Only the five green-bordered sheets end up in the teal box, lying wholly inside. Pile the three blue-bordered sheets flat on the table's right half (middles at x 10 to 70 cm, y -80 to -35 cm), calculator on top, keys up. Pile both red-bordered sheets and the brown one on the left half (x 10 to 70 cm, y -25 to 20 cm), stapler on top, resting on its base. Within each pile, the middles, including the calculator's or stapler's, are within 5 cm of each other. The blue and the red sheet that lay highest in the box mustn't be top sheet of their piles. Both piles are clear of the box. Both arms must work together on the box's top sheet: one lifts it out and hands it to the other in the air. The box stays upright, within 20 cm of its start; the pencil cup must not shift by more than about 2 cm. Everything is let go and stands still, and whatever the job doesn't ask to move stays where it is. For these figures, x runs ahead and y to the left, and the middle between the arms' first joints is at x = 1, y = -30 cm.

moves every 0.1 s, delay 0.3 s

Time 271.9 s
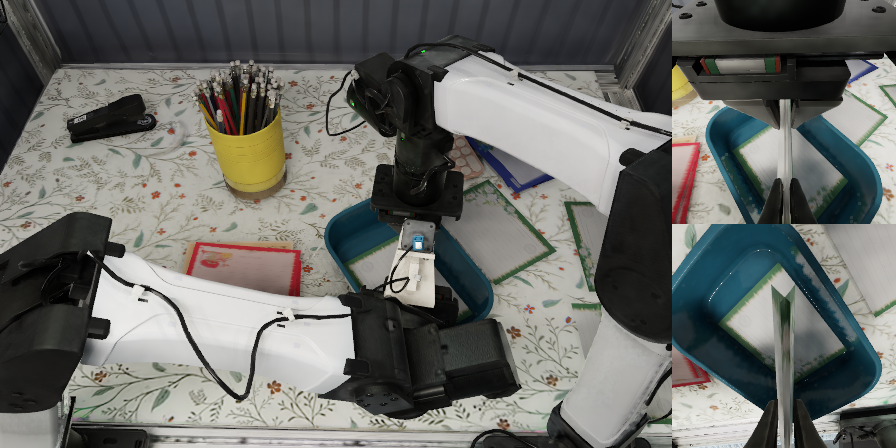C555 R523644347500600494599499484009 L521639333517546587599496483004

R499498498500500500495
R499499498
R499499498
R499499498
R500499498
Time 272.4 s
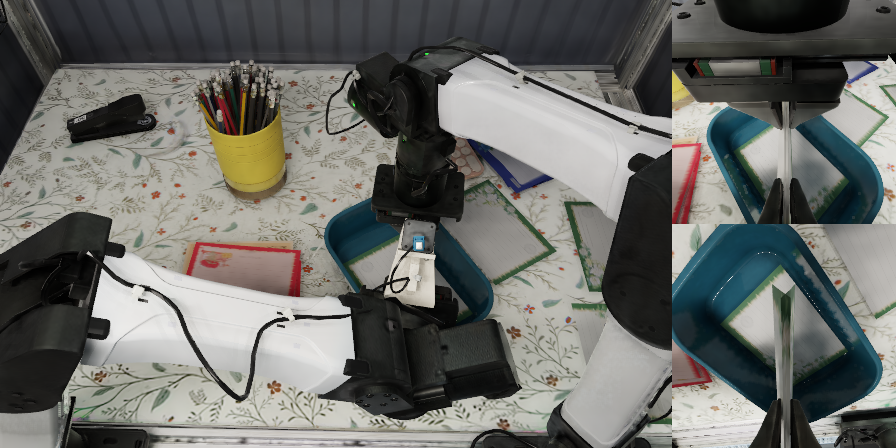C555 R523644347499600496599500484006 L521639333517546587599497483004

R500499498
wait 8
L500502499499501501537
L500502499499501501537
L499500500500500501525
R501503504 L498497502
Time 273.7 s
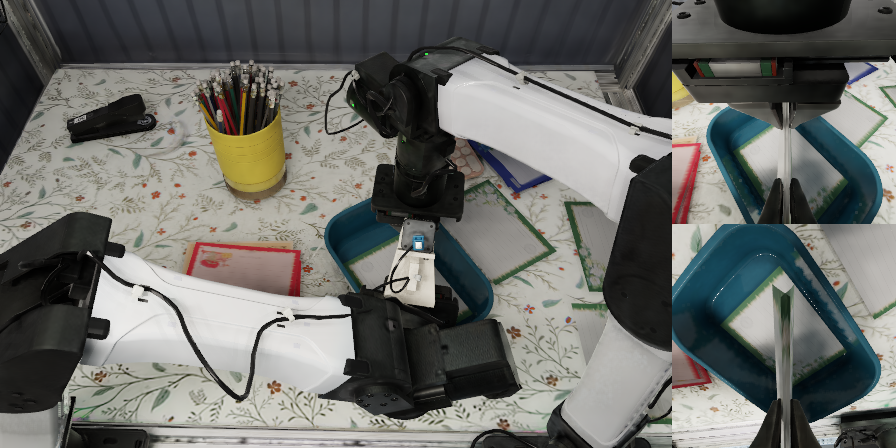C555 R523643347499600497599500484006 L521639333517546587599496483009

R501505505 L497497502503499501500
R501504505 L498496502503499501500
R501504505 L498496502503499501500
R501504505 L496490489503499501528
R501504505 L494483476503499500528
R501504504 L494480470502499500515
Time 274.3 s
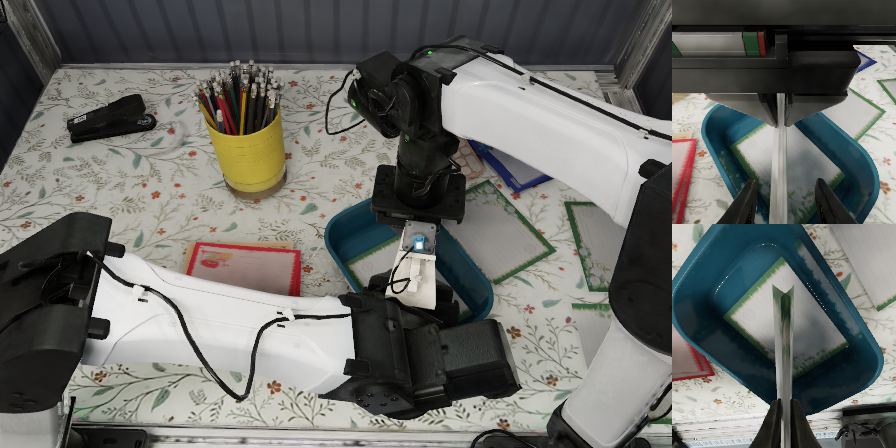C555 R523642345497600495599502483006 L521640332518549586598495482039

R501503503 L486477467502500499508
R500502502 L476477473501499499508
L468478479501498499505
L474479487
L476481490
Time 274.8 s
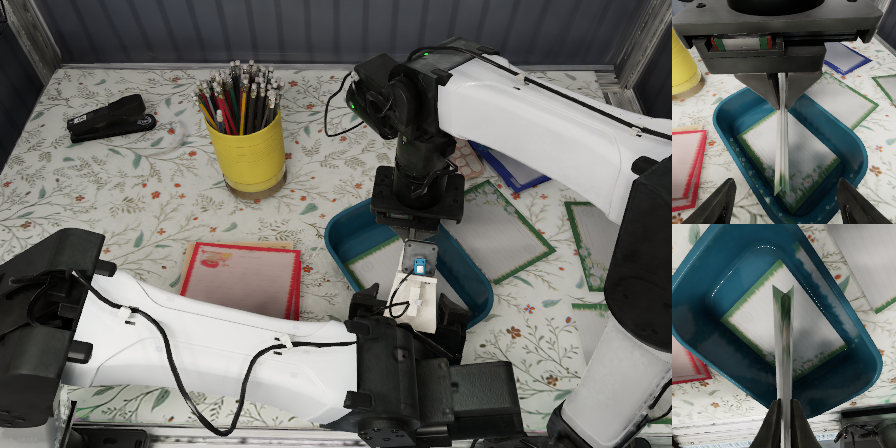C555 R523643346499600495599500484006 L519637324517547586598497482072

L477485492
L476487492
L479485492
L483485493
L485487494
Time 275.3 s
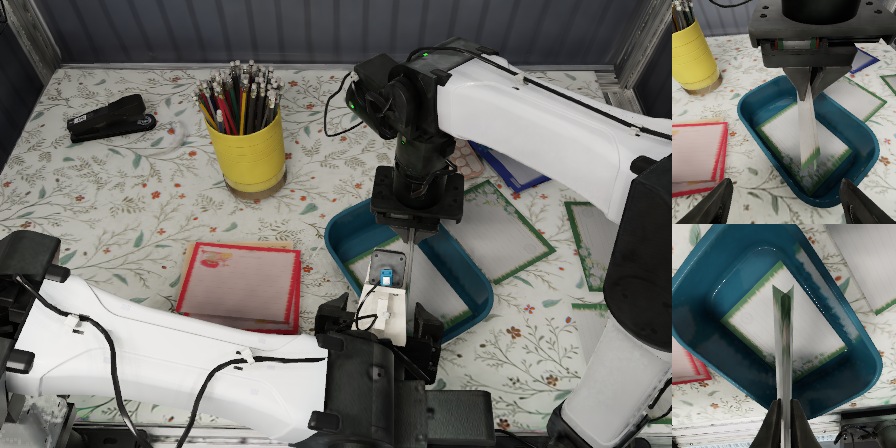C555 R523643346499600496599500484006 L511634320515548587599498484074

L486488494
L486489494
L486488494
L487488495
L490489496
